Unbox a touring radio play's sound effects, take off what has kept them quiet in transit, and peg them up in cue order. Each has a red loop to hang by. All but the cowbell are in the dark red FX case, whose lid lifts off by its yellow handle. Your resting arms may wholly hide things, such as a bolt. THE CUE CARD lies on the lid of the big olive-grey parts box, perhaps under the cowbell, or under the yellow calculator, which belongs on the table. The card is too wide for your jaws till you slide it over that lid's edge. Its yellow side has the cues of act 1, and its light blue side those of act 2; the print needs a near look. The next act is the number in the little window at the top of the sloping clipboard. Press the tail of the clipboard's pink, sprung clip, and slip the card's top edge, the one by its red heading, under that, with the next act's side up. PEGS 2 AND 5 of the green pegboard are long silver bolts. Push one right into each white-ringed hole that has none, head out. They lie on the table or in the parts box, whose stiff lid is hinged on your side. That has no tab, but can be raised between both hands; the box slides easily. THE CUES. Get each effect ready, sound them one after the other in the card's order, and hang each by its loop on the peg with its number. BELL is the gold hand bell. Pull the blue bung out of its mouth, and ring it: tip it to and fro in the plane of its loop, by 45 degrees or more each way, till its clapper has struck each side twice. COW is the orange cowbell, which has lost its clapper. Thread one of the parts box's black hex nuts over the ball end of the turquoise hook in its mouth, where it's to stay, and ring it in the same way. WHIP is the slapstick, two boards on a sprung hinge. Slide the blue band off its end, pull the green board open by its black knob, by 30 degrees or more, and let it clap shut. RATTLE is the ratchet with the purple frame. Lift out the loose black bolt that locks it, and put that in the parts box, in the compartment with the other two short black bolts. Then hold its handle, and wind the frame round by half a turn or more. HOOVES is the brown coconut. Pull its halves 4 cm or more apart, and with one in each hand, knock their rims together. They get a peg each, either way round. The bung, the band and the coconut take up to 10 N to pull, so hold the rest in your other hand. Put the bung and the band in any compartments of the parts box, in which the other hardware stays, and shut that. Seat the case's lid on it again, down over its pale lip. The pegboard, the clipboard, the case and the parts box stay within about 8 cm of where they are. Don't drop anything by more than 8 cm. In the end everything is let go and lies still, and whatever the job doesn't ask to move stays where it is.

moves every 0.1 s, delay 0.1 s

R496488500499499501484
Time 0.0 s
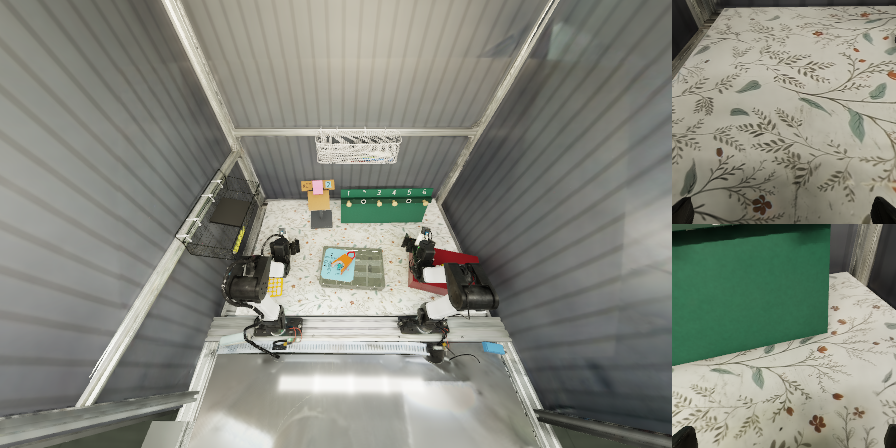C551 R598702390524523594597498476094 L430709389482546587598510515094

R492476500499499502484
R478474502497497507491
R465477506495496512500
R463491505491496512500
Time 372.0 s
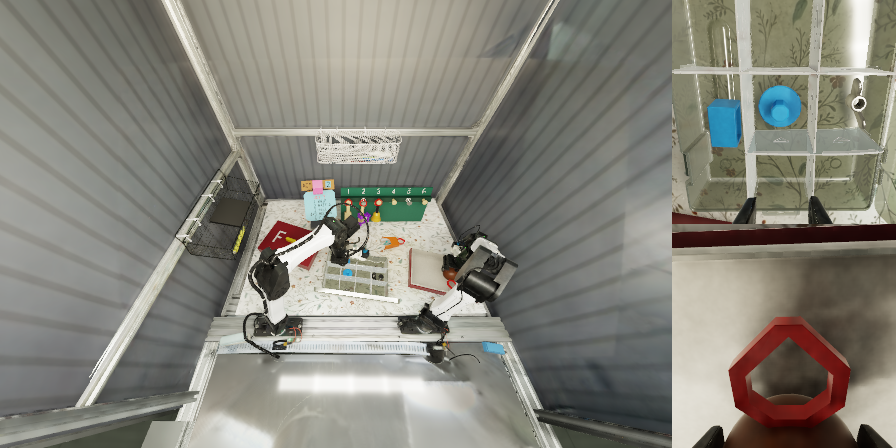C551 R632718344501600505598500478067 L504689346515599495485497401035

R499457500 L516488501500483485519
R500446502 L518485499499480482500
R499456501 L514484497499485485500
R488457500506501500490 L516481498499485483500
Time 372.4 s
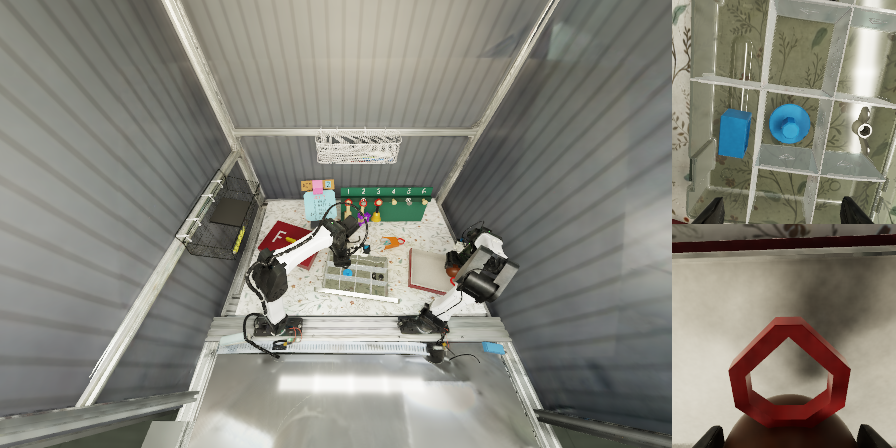C551 R633710345501600504598500478067 L507688348524597498499499400061

R478458500510503501490 L517481497498484481500
R479463502510503500490 L513485496498487484500
R473463507514503502490 L514482497498487484500
R467466509517504504490 L516481499498487483500
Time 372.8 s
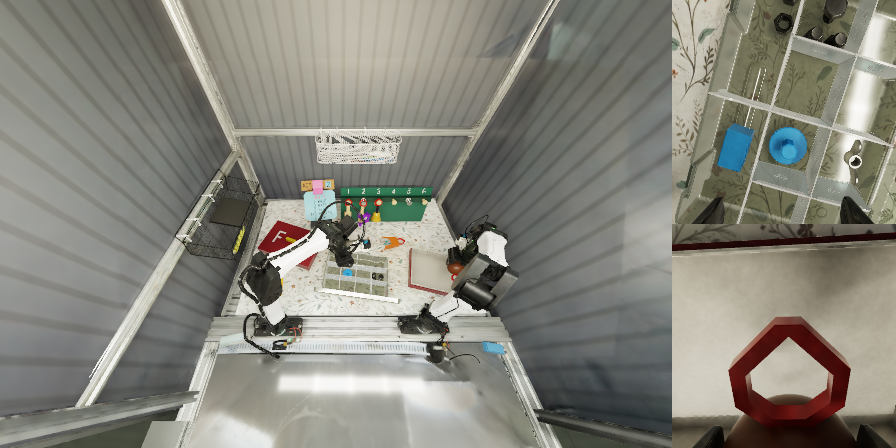C551 R629700344503599510597499476067 L511685348535594502514497401061

R466469510517504504490 L515483498498488483500
R462467510519505506490 L515481497498488482500
R461466512520505507490 L517479498498488480500
R463469511519504508490 L517479499498489481500
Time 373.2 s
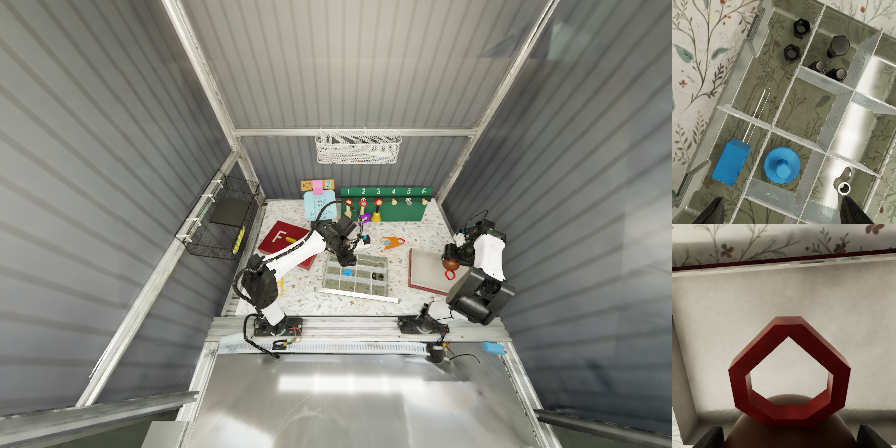C551 R618692347501597525596506473067 L514683348546589506527492404061

R462468511519503510490 L518478499497489480500
R461467512520503511490 L518477499497489479500
R462468512519502511490 L517477498497490480500
R460466513519501513490 L517475499497490479500
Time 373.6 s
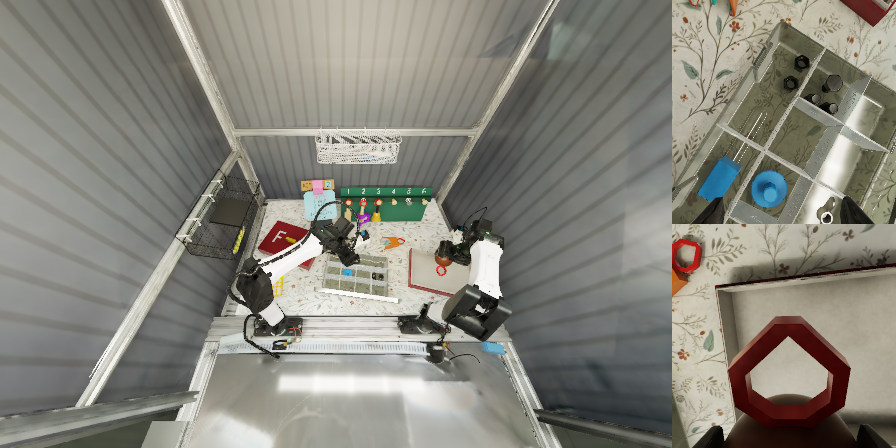C551 R609686349496592538595516472067 L518681349555583509536486408061

R460464514520501514490 L518473500497490478500
R463466514519500513490 L517475499497492479500
R462463515519499514490 L517473499496492478500
R461461516520498515490 L517471499496492477500
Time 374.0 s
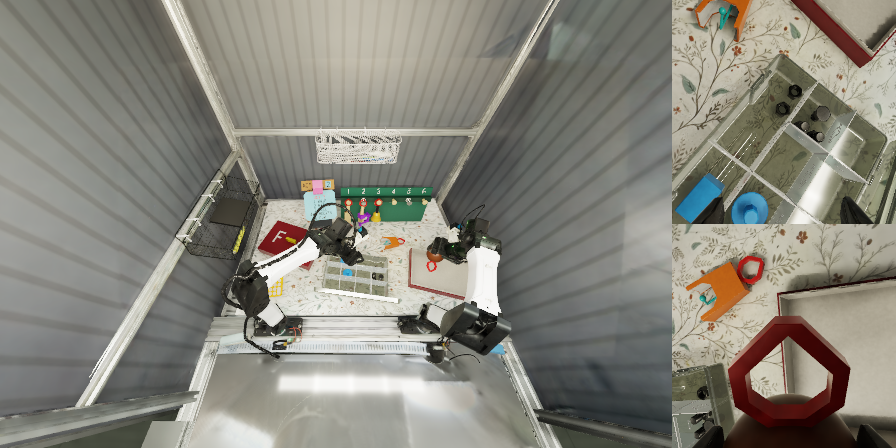C551 R598679351487586550592529474067 L521678349565575512544476413061

R464462516519498515490 L515472499497493478500
R463459516520497515490 L515470499497494477500
R461457516520496516490 L516468500496494475500
R463458516519495516490 L514469500497495477500
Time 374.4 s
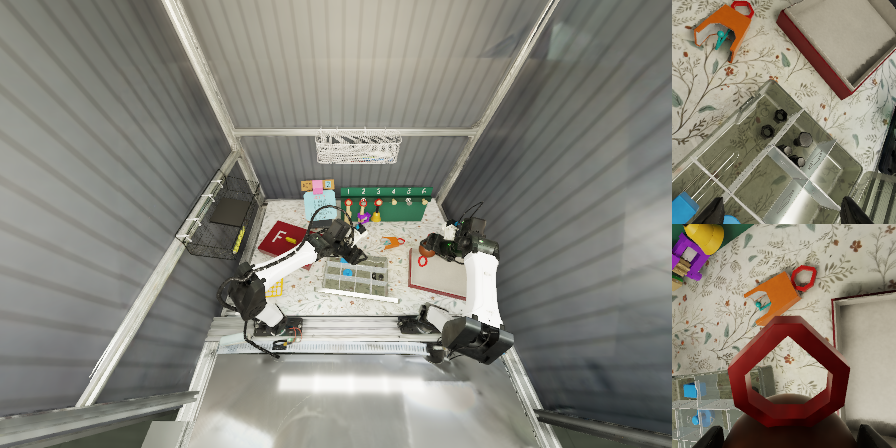C551 R586671354475576560587545479067 L525675350575564515548462421061

R462456515519494517490 L513467500496495476500
R462455515519493518490 L513464500496496475500
R464456514518493516490 L512465499497497476500
R462453514518491517490 L511464499497498475500
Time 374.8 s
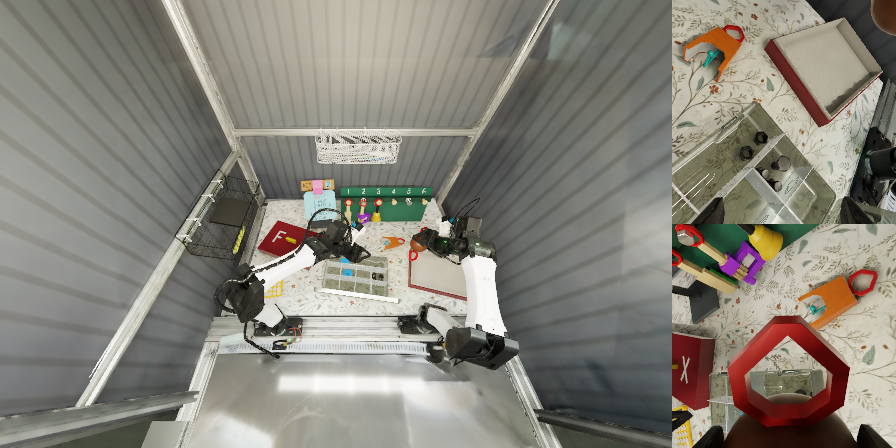C551 R575663357462566565580559487067 L528672351583553517547449428061

R460451513517490518490 L511462498496499474500
R464453512517490517490 L509463498497500476500
R463450511517489517490 L508460497496500475500
R462447512516488518490 L507458497496501474500
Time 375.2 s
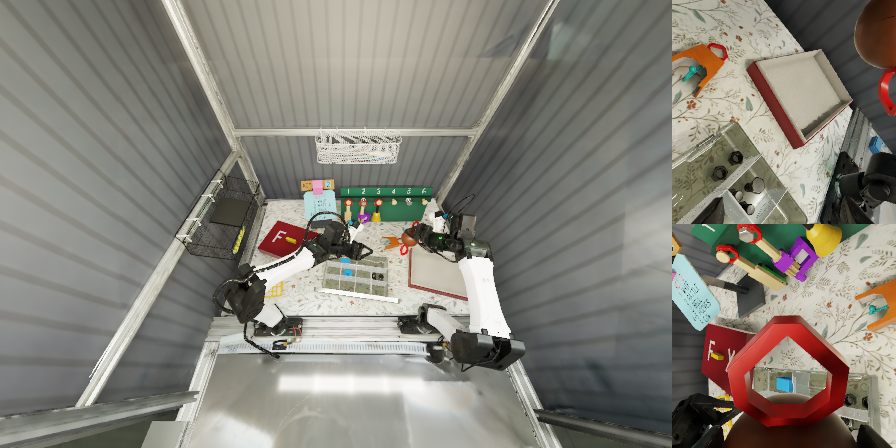C551 R566657360450557565572569495067 L530669352589542517542437434061

R464450510516488517490 L505462496497502477500
R463446510515487517490 L504460495497503476500
R462442509516486518490 L503459495496505475500
R465444507516487516490 L502463494496505477500
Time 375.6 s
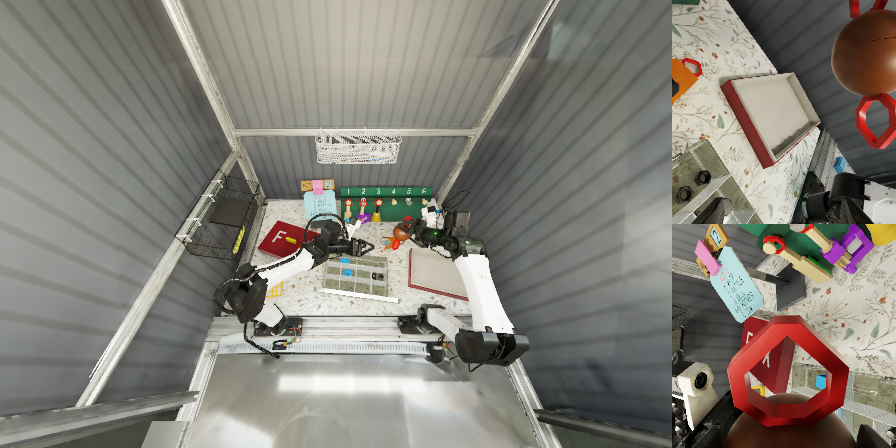C551 R556651362437547562561579502067 L531664353595527516531426441061

R464440507516485517490 L501463495495507477500
R463435506516484517490 L501464494494508477500
R468438504516485515490 L500471494496508480500
R469440502516485514490 L498471493494510480500
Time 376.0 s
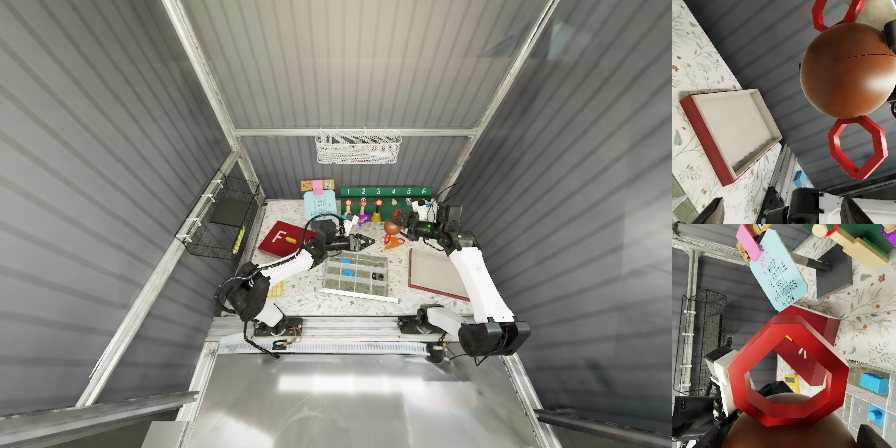C551 R546644365425537555549587509067 L532657354599510513515416447061

R471442499515485514490 L496467492493513479500
R477448498515488511490 L492462492492516478500
R486454496515491508490 L489461491492519479500
R493460494515494506490 L490466488496516483500
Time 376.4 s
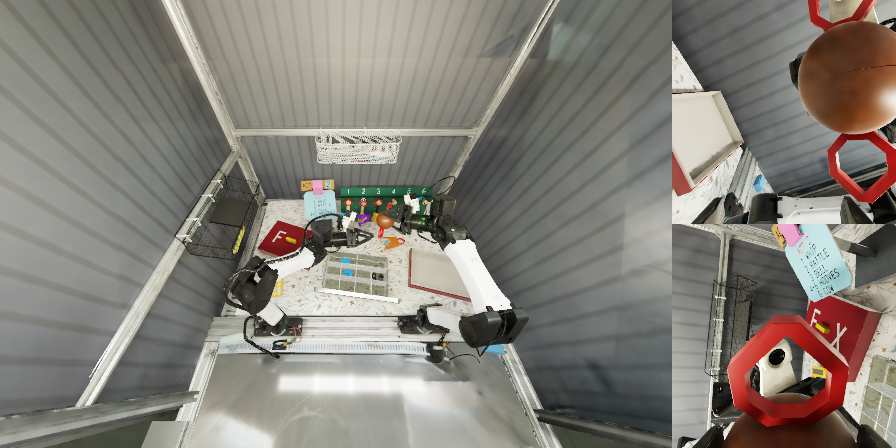C551 R539638366417528548539591514067 L530651356600493503495408460061

R495462494515495505490 L490465487498516486500
R495464494514496504490 L490463486500515488500
R496466494514496504490 L490464488501514489500
R496469494513496503490 L490469490502512490500
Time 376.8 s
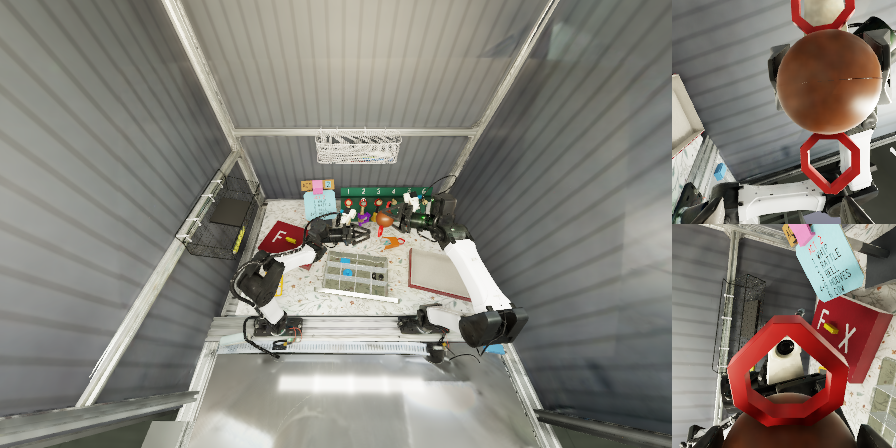C551 R538634366415524547536592518067 L528645356598483492481407469061

R497477494510497502490 L493477489503509493500
R499485495506499501490 L493480490503508494500
R500494498503500500490 L493480491503508495500
L493480493503508495500
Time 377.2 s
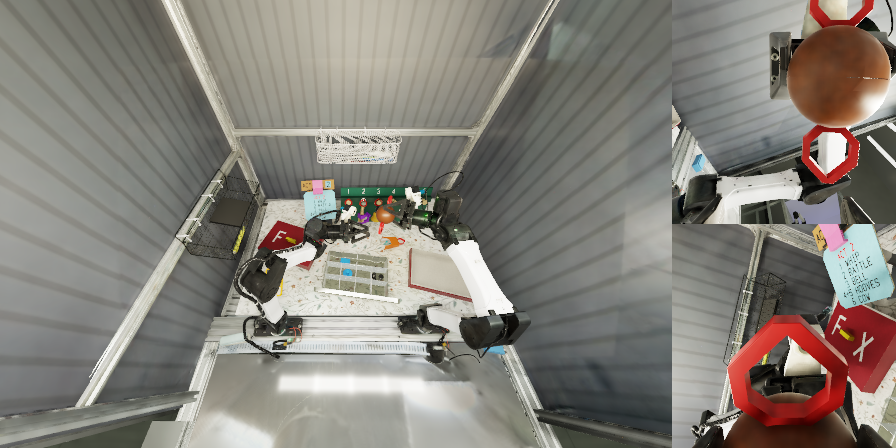C551 R537628365413518547533590527067 L527641355597479486476407473061

R500503502 L492481494503508496500
R500503502 L493483493503507496500
R500503502 L494486492503505497500
R501503502 L496489492504503497500
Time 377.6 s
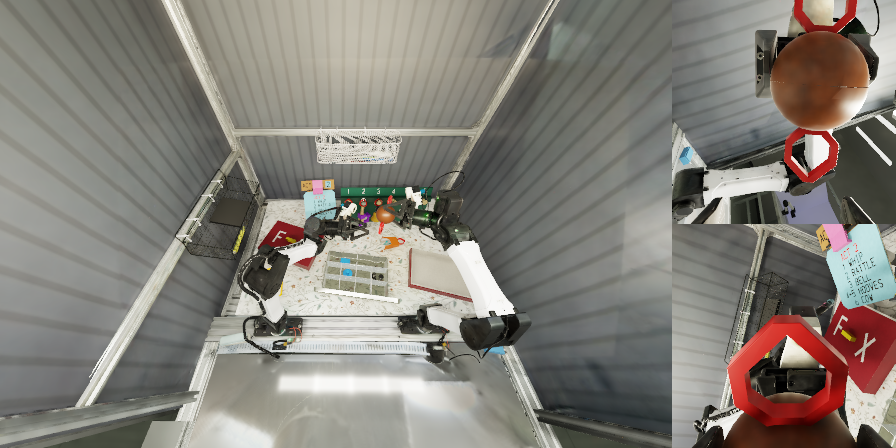C551 R537628365413517547533590528067 L525638355595477480472407477061

R501503502 L497492493504502497500
R501503502 L497492494505501497500
R501503502 L498493495504501497500
R501503502 L498493496504501498500
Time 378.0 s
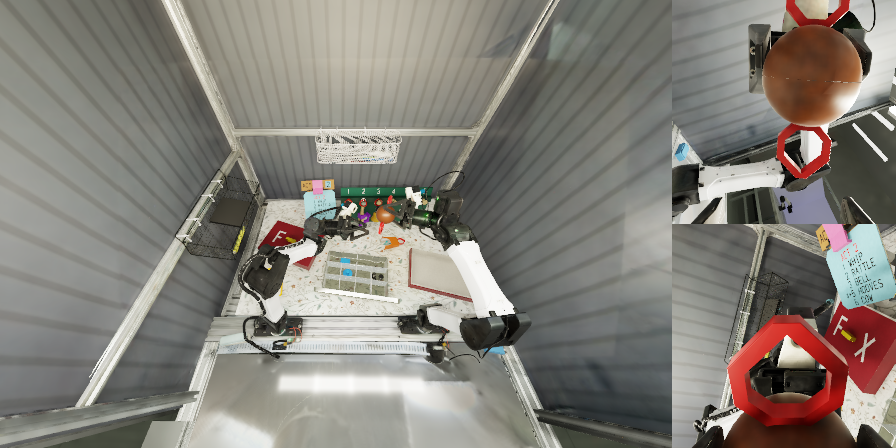C551 R537628365413517547533590528067 L525637355595476479471407477061

R501503502 L498494496504500498500
R500503501 L499496497503500499500
R500502501 L499497498
R500502501 L499498499
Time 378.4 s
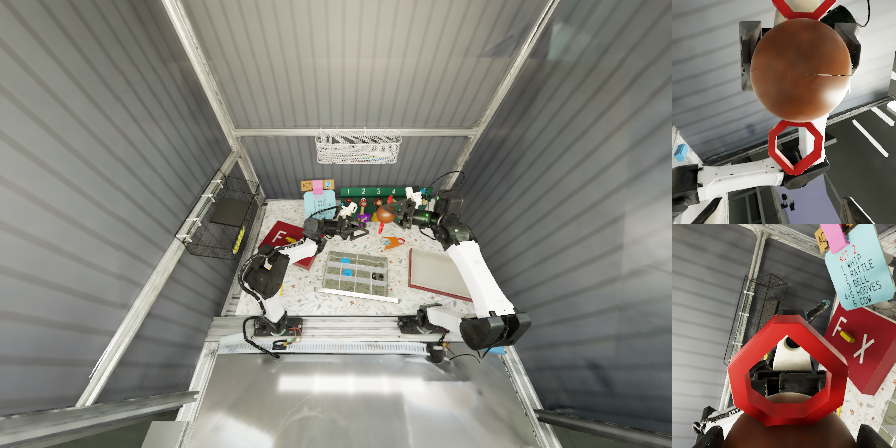C551 R537628365414518547534590528067 L525636354594475477470408476061

R500502500 L499498499
L499498499
L499498499
L499498499
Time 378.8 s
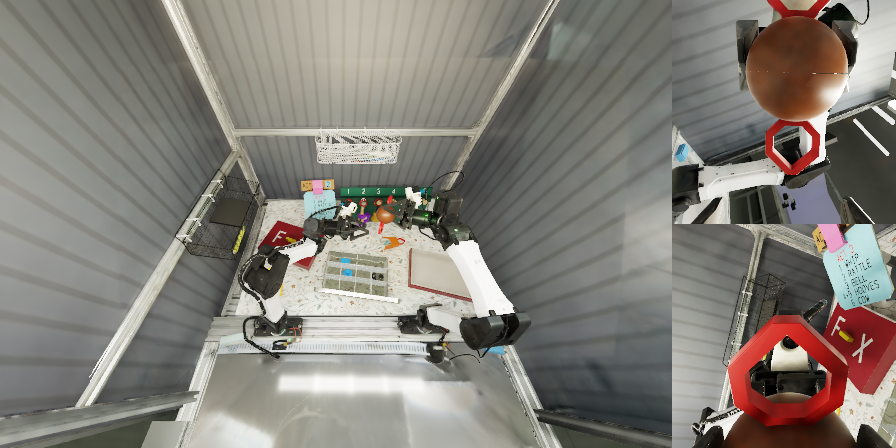C551 R537628365414518547534590527067 L525636354594475477470408475061

L499498499
L499498499
L499498499
L499498499
L499498499
L508494499502502501500
L516490499504504503500
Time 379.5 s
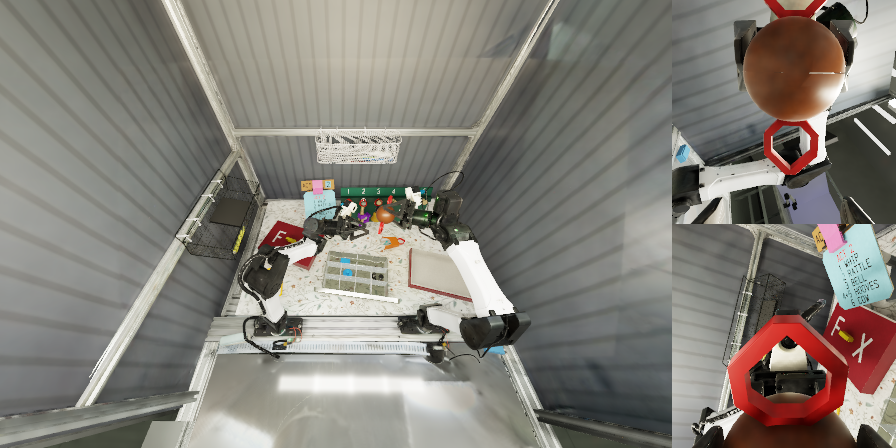C551 R537628365414518547534590527067 L525636354594475477470408474061

L516492499503504503500
L520498498501504504500
L521507498498504505500
L522507498497503505500
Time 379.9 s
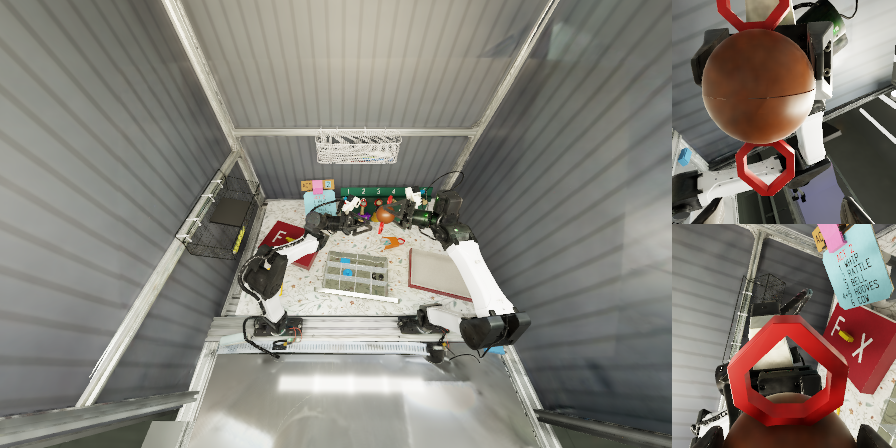C551 R537628365414518547534590527067 L528630353594477473469410468061

L518508501497502504500
L517511502496501504500
L516511503496500504500
L517510503496500503500
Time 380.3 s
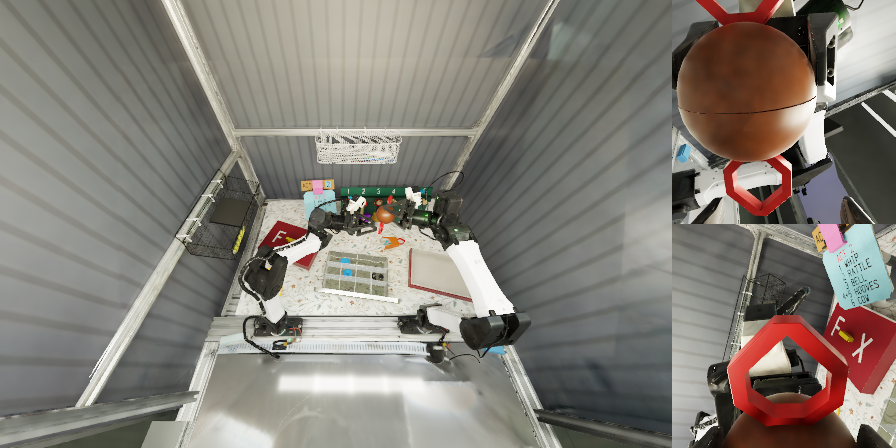C551 R537628365414518547534590527067 L531629352593479471470410468061

L517509503496500503500
L517508504496499502500
L516509506496499502500
L514510507496498502500
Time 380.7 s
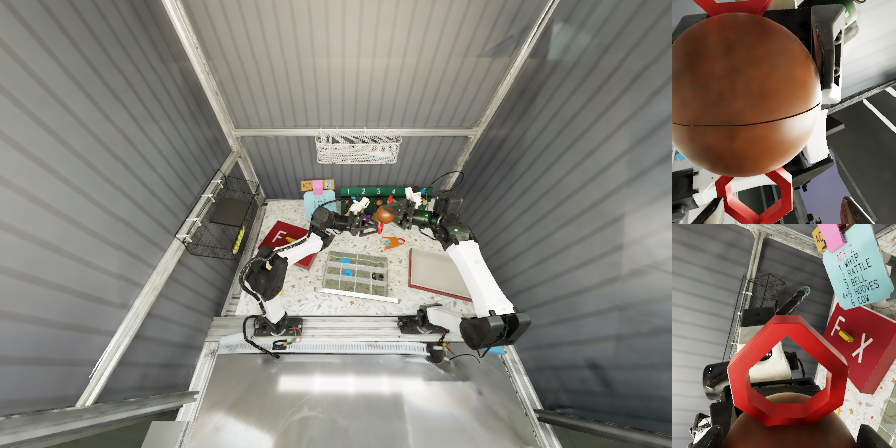C551 R537628365414518547534590527067 L534629350593480469470410468061

L512511507496498502500
L512512507495498502500
L511511507495499502500
L511511506496499501500
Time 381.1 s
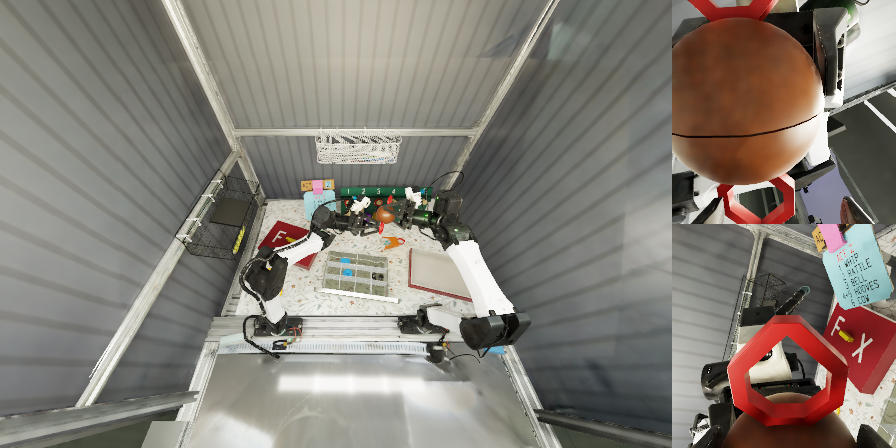C551 R537628365414518547534590527067 L534629351593480470471410468061

L510511506496499501500
L509510505496499501460
L505506503497500501460
L501501503499499500460
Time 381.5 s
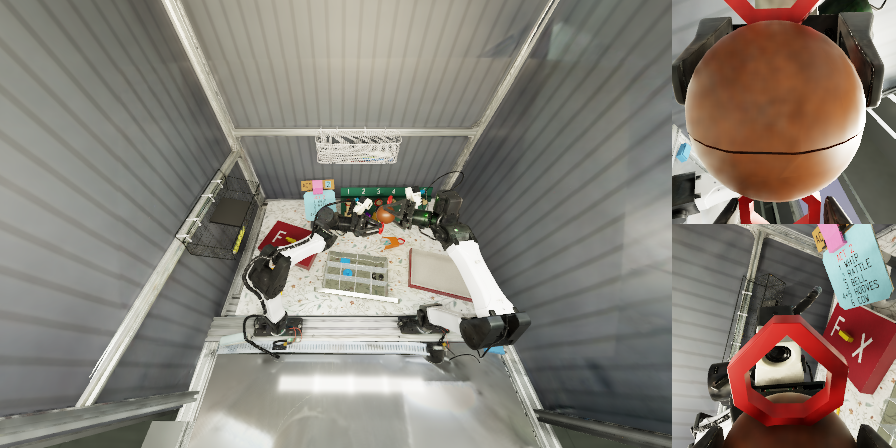C551 R537628365414518548534590527067 L537631351594481471472409470039

L500500503499499500461
L500500503499499500461
L500500502499499500461
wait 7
R504498507497504503490 L501506494507503498490
R508496514493509505490 L501512487515506497490
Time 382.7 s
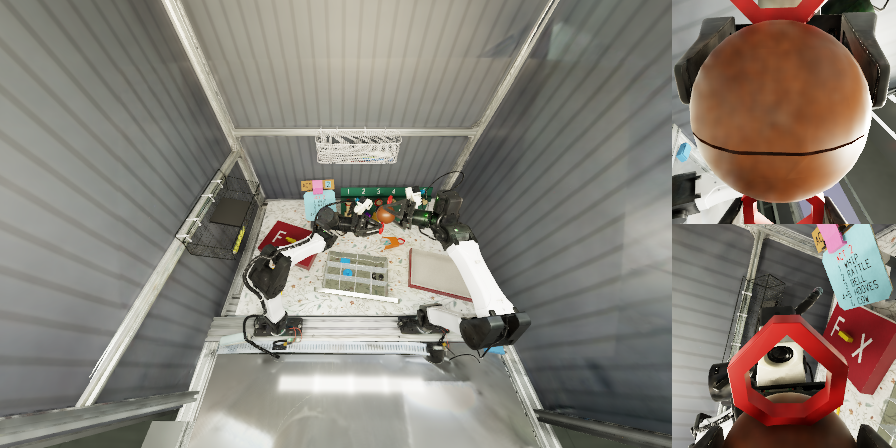C551 R537628365414518548534590527067 L537631351594480471472409471039

R508497513491509506490 L501513488517506495490
R505498510489507507490 L501513488518506495490
R504498509497504503490 L499509486509507500490
R502496507507502498490 L497504485498508506490
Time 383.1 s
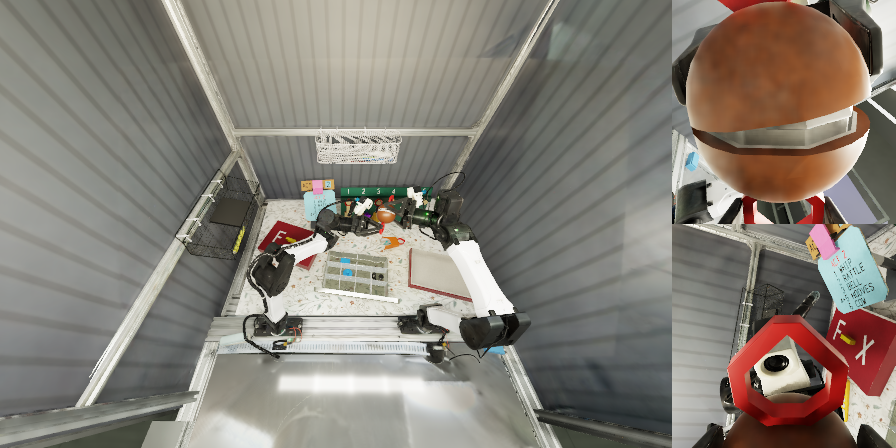C551 R538628367416519551532593519067 L538633352593478470468413462039

R502495506515500493490 L495500484490509510490
R502495506520499490490 L494497483484510513490
R502494505522499489490 L494495482481510515490
R502492505523499489490 L493495482481510515490
